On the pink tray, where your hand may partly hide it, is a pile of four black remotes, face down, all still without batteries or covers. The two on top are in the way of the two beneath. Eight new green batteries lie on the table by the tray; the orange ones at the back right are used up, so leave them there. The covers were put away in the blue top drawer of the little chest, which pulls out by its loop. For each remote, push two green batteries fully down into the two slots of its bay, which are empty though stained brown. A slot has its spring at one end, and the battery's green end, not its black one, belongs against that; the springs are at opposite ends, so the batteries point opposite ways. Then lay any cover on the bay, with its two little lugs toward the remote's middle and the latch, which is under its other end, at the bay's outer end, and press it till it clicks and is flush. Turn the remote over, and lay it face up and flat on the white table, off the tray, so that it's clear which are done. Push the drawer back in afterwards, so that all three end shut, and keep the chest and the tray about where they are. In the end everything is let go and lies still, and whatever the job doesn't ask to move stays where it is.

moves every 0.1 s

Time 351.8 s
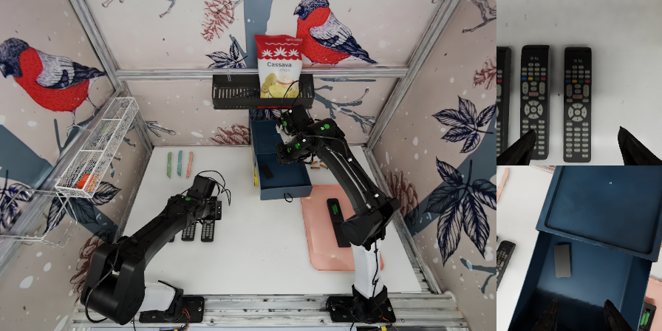C550 R528654385479586547593503536045 L459697356499589546600500502080

R469513509507497502500
R477523511506497501500
R484527511505498500500
R488516510507498502500
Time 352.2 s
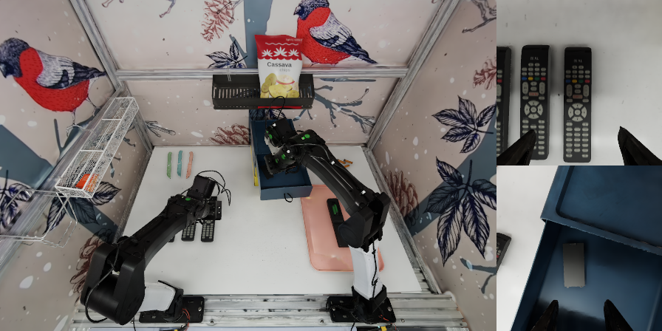C550 R521668385481589542592501539045 L459697356499589546600500502080

R490501511509498504500
R493496510509498504500
R494492509509498504500
R495490507509497504500
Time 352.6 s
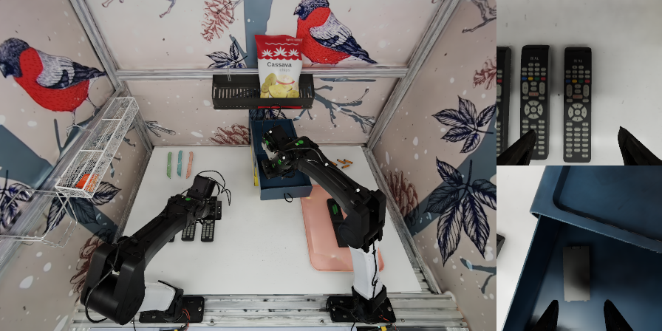C550 R520675386482589542592500539046 L459697356499589546600500502080

R496489506509497503500
R496487505508497503500
R496486505508497503500
R496487505508497503500
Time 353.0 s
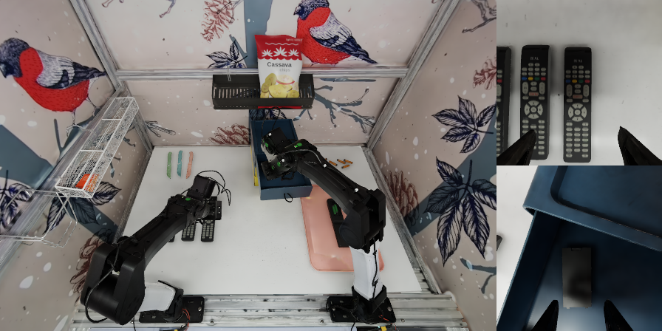C550 R520677386481588543591500540046 L459697356499589546600500502080

R497490504507497503500
R497488504507498503500
R497483504507498503500
R497480504508498504500
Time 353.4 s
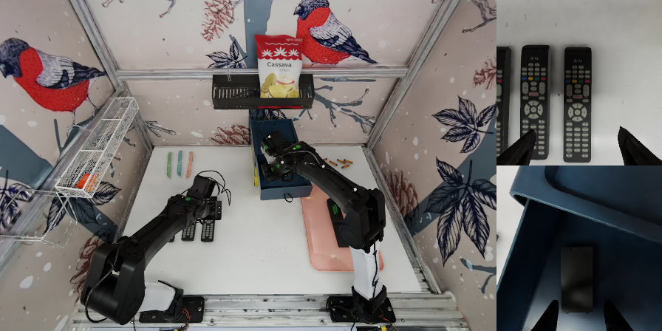C550 R520679386482589542591499541046 L459697356499589546600500502080

R497480504507498504500
R497480504507498503500
R497480503507498503500
R498482503506498503500
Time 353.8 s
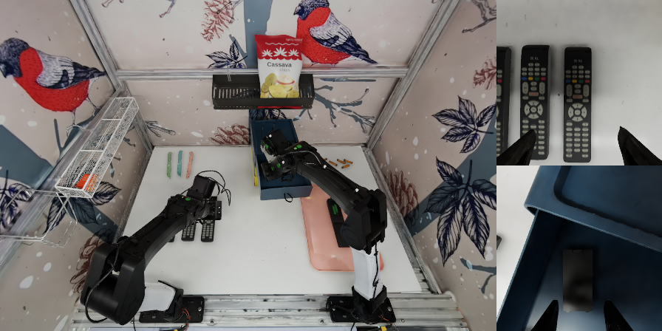C550 R519677387480587545591499542046 L459697356499589546600500502080

R498487502505499502500
R499496502
R500504501
R500506500
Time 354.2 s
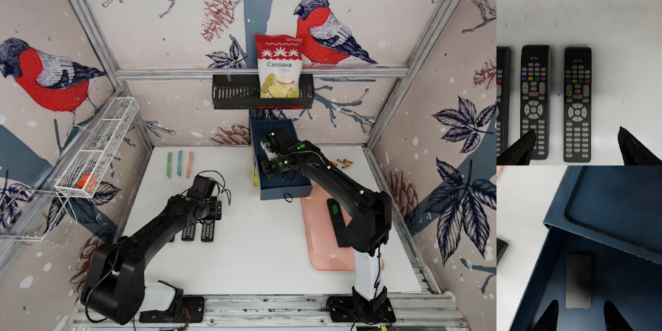C550 R519673387478585548590499543046 L459697356499589546600500502080

R500505500
R500504500
R500504500
R500504500
R500504500
R500504500
R500504500
R500504500
R500504500
R500504500
R500504500
R500503500
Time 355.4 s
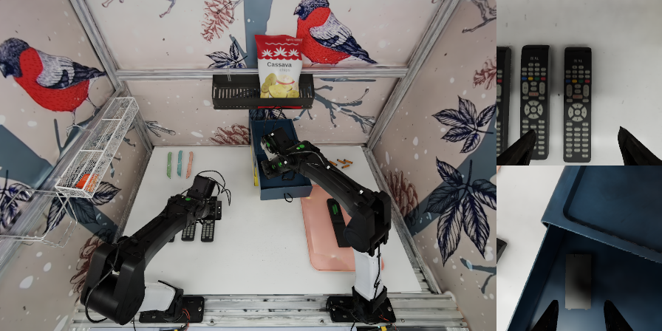C550 R519674387478585548590499543046 L459697356499589546600500502080

R500502500
hold
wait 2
R500503500
R499506500
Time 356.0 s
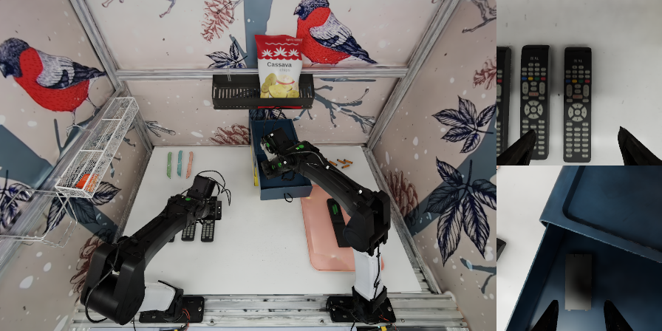C550 R519675387479585548590499543046 L459697356499589546600500502080

R498510500499500501500
R497510501
R496505502
R496504503
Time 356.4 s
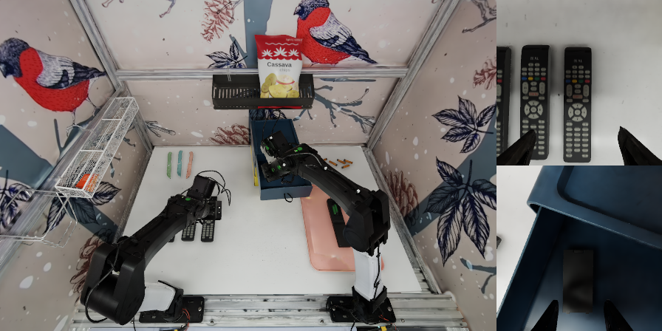C550 R519678387480586546590498543046 L459697356499589546600500502080

R496505503
R497506502
R497506501
R497504501
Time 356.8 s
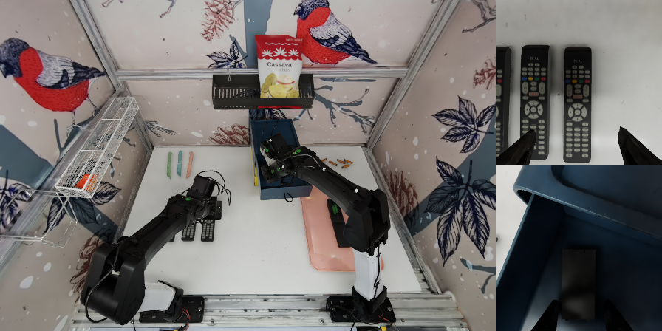C550 R519681387480586546590498543046 L459697356499589546600500502080

R497501501
R498501499
R500501497
R501501496
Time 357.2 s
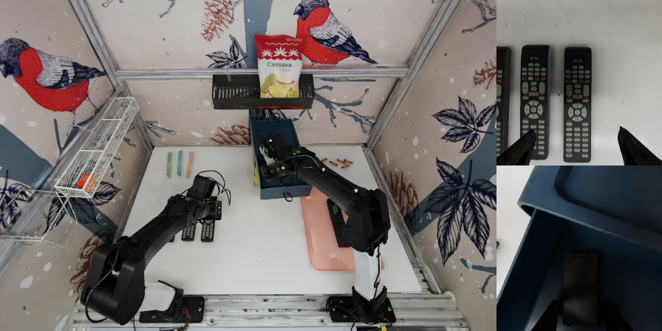C550 R518681388478585548590499543046 L459697356499589546600500502080

R500501496
R500501496
R501501496
R501501496
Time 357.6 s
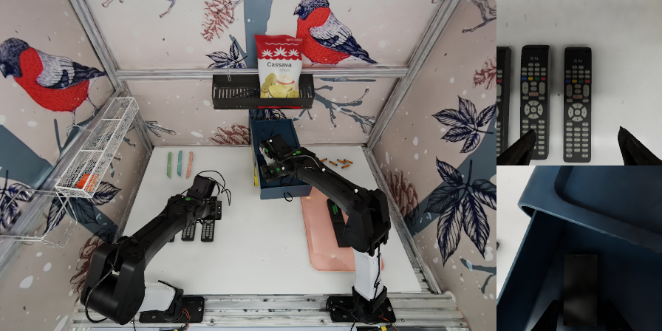C550 R518681388478585549591499542046 L459697356499589546600500502080

R502501496
R502501496
R502501496
R501501497
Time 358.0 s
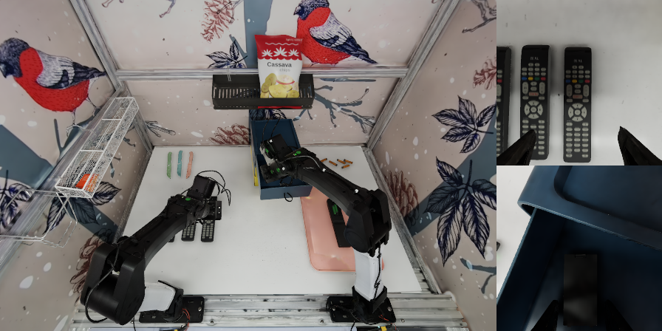C550 R518681388478585549591500542046 L459697356499589546600500502080

R501501497
R501501497
R501501497
R501501497
R501501498
hold
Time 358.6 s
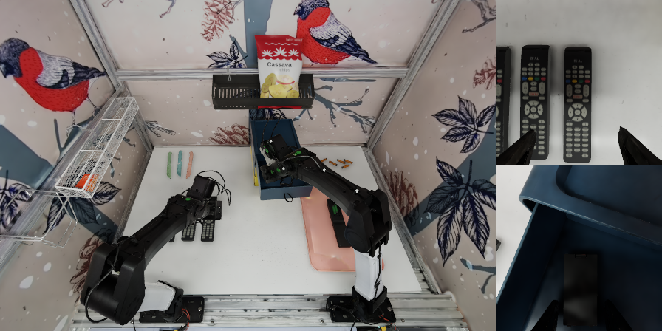C550 R518681387478585548591500542046 L459697356499589546600500502080

hold
hold
hold
R501500500500500499478
R501500500500500499478
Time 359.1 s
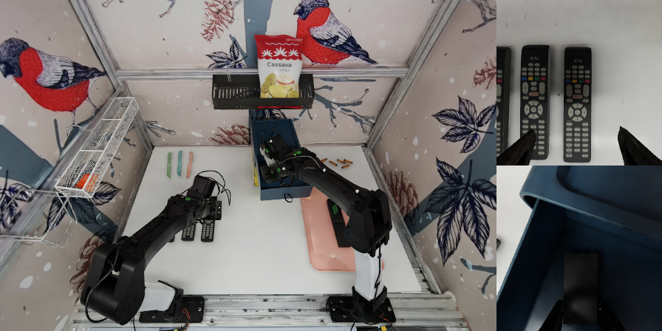C550 R518681387478585547590500543034 L459697356499589546600500502080

R500500501500500500487
R500500502500500500494
R500500501500500500494
R500500502500500500494
R504490498500501500504
R508480495
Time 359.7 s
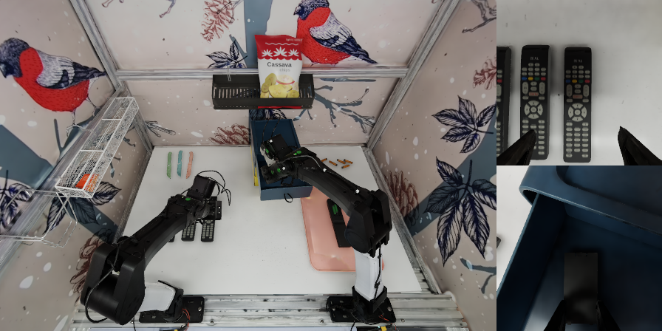C550 R519681386479586546590500543030 L459697356499589546600500502080

R518475488501502500500
R527470484502504502500
R531467483504504503500
R531454484506506505500
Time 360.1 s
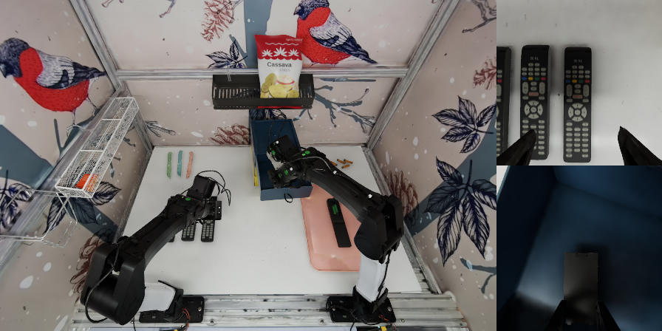C550 R527677378482589542591498541030 L459697356499589546600500502080

R529445484507507505500
R535442489506508505500
R543442496505509504500
R547448506506509504500
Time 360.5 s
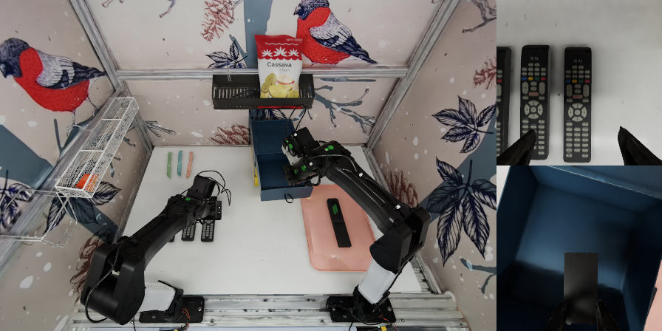C550 R539664374485589543594499534030 L459697356499589546600500502080

R545455508506507504500
R537463506505505504500
R535472506506503504500
R537479506507503504500
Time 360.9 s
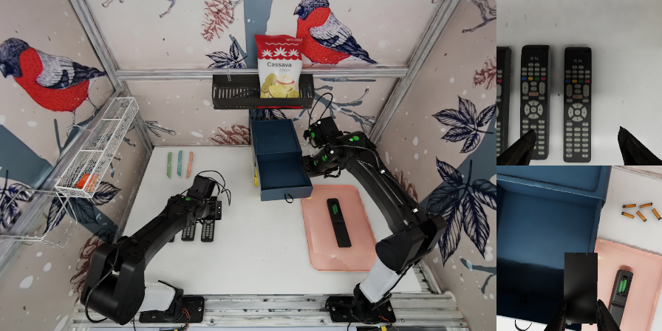C550 R553658374489590543597500526030 L459697356499589546600500502080

R531484506507502504500
R528494506507502503500
R526504508508501503500
R525510509508501503500
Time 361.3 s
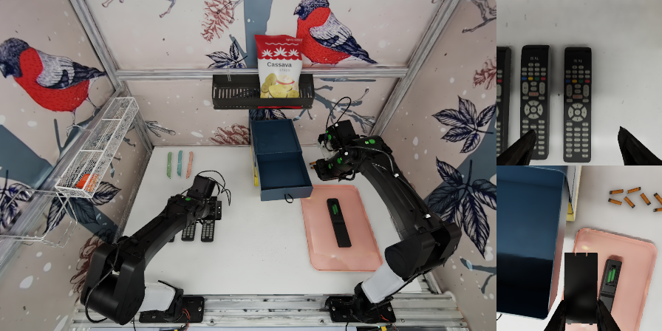C550 R565662371491592539598500522030 L459697356499589546600500502080

R525510513511502504500
R522508516514502504500
R521509516514502504500
R519511516515503504500
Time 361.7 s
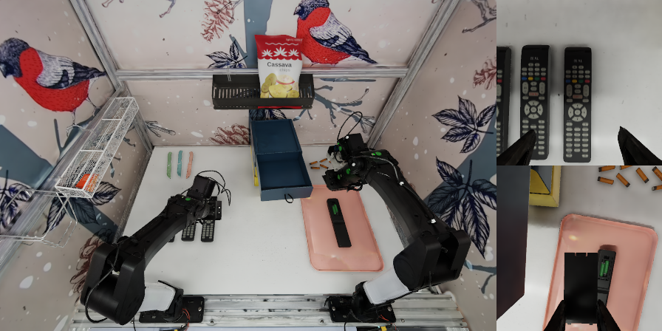C550 R574673369493593537599501517030 L459697356499589546600500502080

R517513515515503503500
R516515514515502503500
R514515513515502503500
R513515513516503503500
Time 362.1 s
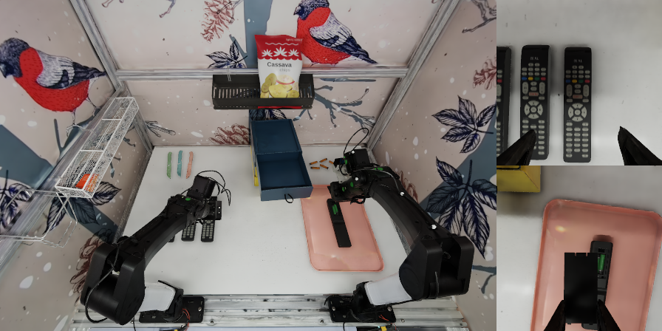C550 R580685365494593536599502512030 L459697356499589546600500502080

R512516512515503502500
R512517512515503502500
R513517513516504502500
R512516513516503501500
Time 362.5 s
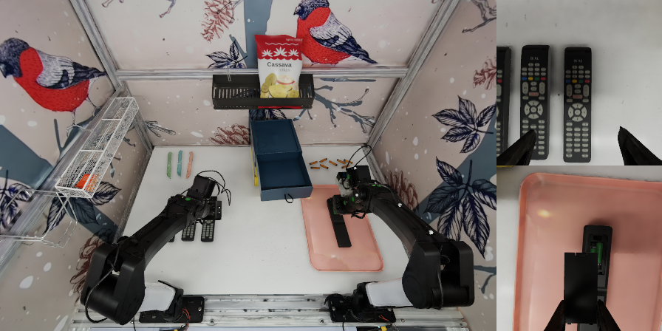C550 R585698359495593536600502508030 L459697356499589546600500502080

R508504517516502501500
R507499520516502501500
R507497522516502501500
R508499518514502501500
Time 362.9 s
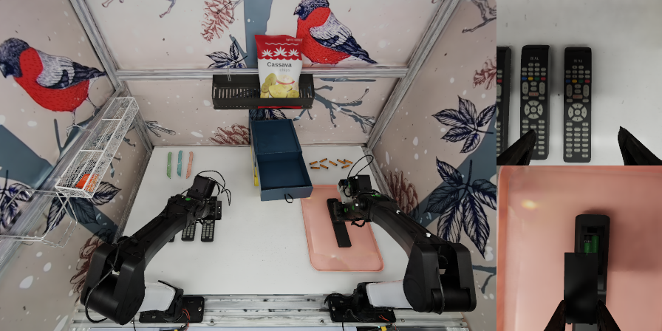C550 R587705357496593538600502505030 L459697356499589546600500502080

R507498517513501501500
R505495518513501501500
R504494519513500501500
R504493519513500500500
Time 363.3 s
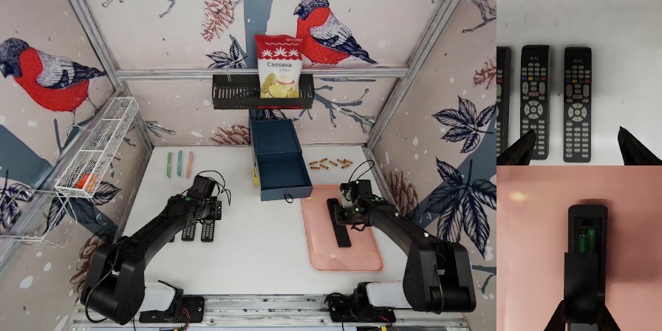C550 R588709356496592538600503504030 L459697356499589546600500502080

R504493519513500500500
R504493518513500500500
R505493518512501500500
R504490518512501500500
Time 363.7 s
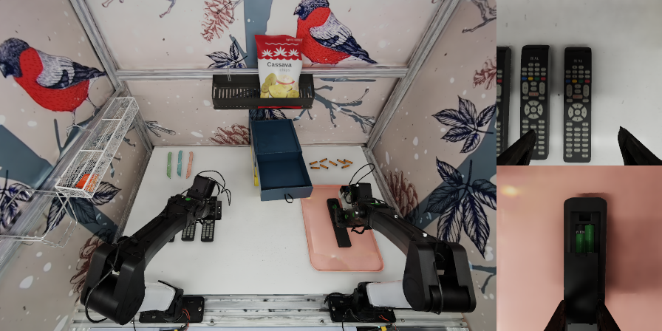C550 R589711355497592539600503503030 L459697356499589546600500502080

R503487520512500500500
R503486520512500500500
R503486519511500500500
R502486519511500500500
